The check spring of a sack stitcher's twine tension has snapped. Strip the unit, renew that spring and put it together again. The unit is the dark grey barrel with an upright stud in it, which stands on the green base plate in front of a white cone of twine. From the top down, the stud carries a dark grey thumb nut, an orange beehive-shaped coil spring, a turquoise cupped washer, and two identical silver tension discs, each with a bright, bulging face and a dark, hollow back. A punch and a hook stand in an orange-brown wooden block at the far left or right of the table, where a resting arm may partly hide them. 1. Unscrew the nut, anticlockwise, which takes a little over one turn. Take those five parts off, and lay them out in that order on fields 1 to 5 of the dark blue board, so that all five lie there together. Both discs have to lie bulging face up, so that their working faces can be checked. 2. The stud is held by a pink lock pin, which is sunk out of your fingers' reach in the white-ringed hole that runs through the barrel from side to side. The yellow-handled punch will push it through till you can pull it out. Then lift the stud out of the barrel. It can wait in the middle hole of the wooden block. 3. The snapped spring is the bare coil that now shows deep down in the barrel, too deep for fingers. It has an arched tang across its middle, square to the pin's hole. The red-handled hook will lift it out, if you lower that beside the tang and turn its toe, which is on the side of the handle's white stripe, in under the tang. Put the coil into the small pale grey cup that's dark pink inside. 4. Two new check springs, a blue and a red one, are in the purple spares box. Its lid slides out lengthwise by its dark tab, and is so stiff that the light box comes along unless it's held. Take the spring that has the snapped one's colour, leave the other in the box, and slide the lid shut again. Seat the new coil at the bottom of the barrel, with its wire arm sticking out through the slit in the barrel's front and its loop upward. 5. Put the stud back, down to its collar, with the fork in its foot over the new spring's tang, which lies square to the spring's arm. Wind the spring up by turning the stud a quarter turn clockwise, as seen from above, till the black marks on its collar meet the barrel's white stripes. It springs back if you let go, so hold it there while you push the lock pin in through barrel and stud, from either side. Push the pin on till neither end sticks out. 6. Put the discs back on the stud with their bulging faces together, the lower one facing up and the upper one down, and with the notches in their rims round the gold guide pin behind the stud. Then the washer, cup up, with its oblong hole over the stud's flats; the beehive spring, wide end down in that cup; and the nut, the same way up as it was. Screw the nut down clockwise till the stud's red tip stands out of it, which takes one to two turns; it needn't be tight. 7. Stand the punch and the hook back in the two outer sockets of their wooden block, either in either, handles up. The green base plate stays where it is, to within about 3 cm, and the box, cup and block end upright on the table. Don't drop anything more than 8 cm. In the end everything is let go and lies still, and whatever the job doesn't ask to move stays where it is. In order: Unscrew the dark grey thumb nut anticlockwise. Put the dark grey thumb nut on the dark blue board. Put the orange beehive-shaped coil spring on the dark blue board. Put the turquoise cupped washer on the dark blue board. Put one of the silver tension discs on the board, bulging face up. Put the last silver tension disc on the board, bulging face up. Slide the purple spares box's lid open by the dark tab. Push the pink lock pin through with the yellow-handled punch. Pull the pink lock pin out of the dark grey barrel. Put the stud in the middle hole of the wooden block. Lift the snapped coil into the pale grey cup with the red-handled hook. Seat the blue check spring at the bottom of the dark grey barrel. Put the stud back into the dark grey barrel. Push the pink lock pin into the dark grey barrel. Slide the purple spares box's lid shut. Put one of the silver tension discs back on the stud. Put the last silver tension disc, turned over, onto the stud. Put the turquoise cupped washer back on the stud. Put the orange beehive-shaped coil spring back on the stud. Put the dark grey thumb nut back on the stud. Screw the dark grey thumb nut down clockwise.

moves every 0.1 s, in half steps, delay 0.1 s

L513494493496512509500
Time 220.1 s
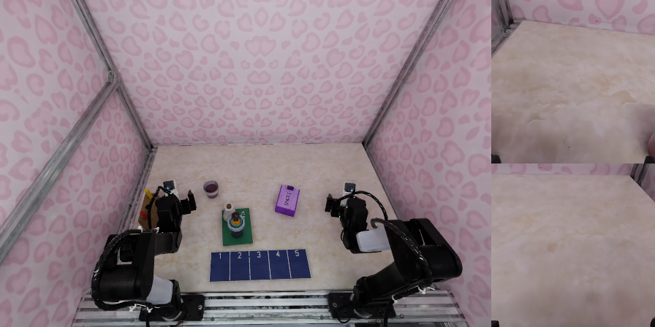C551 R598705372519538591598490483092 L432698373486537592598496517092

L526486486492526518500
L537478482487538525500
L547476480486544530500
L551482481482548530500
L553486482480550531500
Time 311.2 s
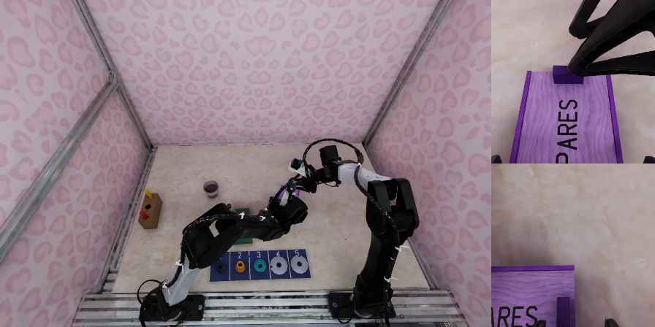C551 R550705386432570524532498595036 L544708368527555579595497469091

R486532493 L491566488493500508500
R486534491 L492558490495500507500
R485536489 L494554489495502507500
R486532491 L494554489495502507500
R488528492 L491554488495502507500
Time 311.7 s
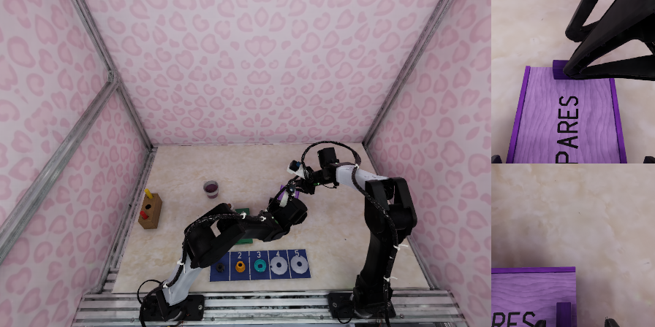C551 R549708386432570524532499595036 L544709368527555579595497469091

R490522492 L492548490493502508500
R490520492 L494528493
R490520490 L503506497
R492518490 L504498499
R492516491 L504498499
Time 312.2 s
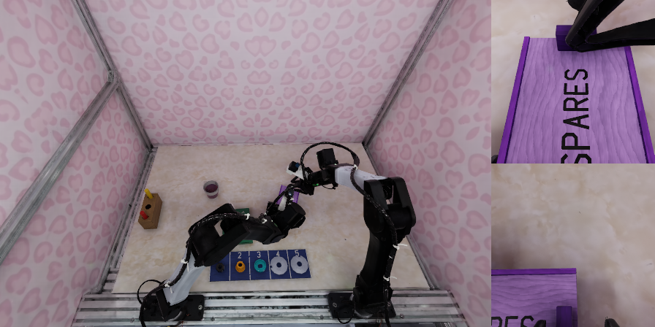C551 R548709386433570524532499595036 L542716367525558578595500469091

R497510495 L504498499
R500504500 L504498499
L504498499
hold
hold
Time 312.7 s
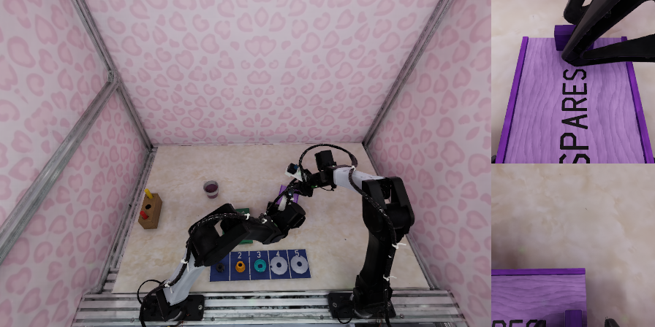C551 R547711385433570523532499595036 L542716367525558577595500469091

R500500500500500500493 L502498500500500500493
R500500500500500500493 L500496500502500500493
R500500500500500500486 L500496500502500500486
R500500500500500500486 L500498500502500500486
R500500500500500500486 L500498500500498500486
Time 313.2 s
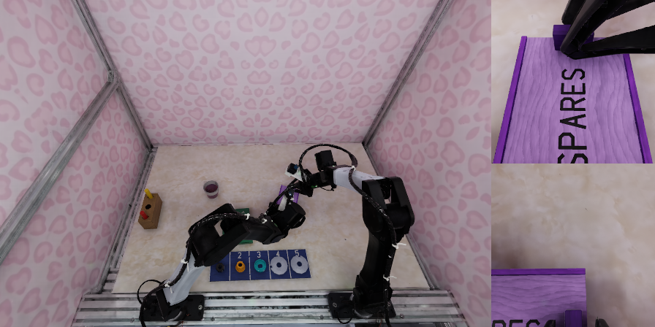C551 R547711385433570523532499595022 L542716367526558577595500469082

R500500500500500500489 L500498500500498500493
R500500500500500500491 L500498500500500500493
R500500500500500500493 L500498500500500500493
R500500500500500500495
R500500500500500500495
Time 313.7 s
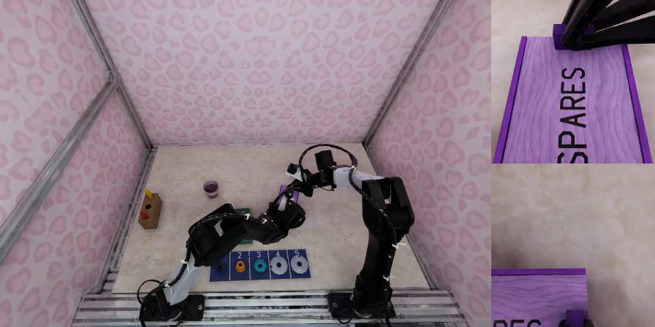C551 R547711385433570523532499595010 L542716367526558577595500469082

R510502518498500498491
R522504536
R529502557
R531502567
R533502569
R532502565
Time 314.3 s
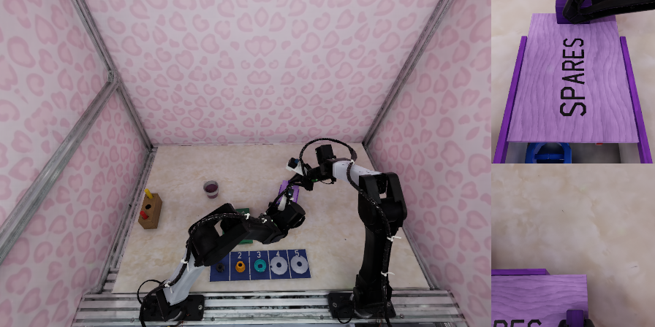C551 R550711394433570522531500595010 L542716367525558577595500469082

R526502544
R522502536
R522502534
R522502536
R518502527
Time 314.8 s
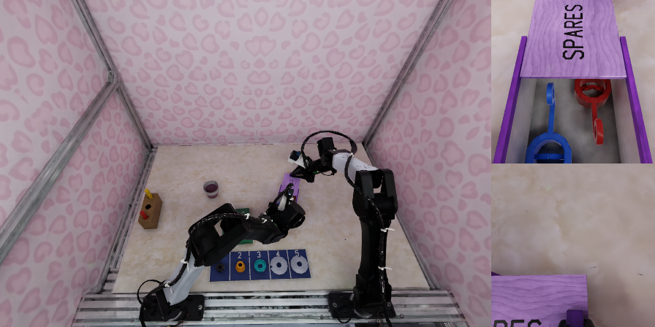C551 R553711403433571522531500595010 L542716367525558577595500470082

R517502521
R516502519
R516502519
R516502519
R516502519
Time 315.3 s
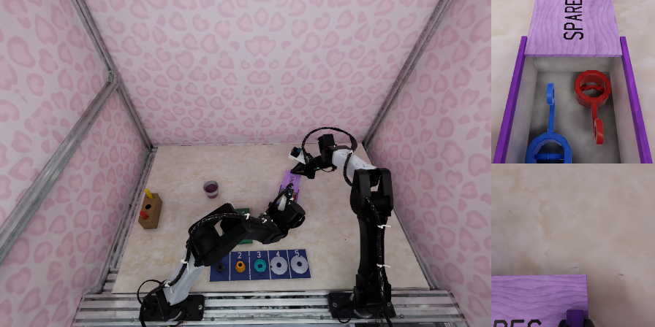C551 R554711408433571522531500595010 L542716367525558578595499470082

R516500519500502500491
R514500515
R513502512
R512502510
R512500508
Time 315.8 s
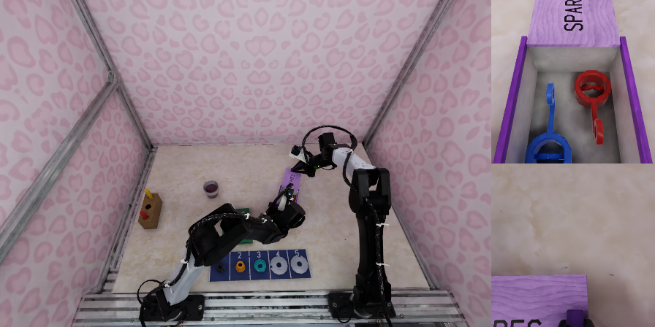C551 R555711409433571522531500595010 L542716367525558578595499470082

R512500508
R512502508
R511502506
R509500504
R509500502
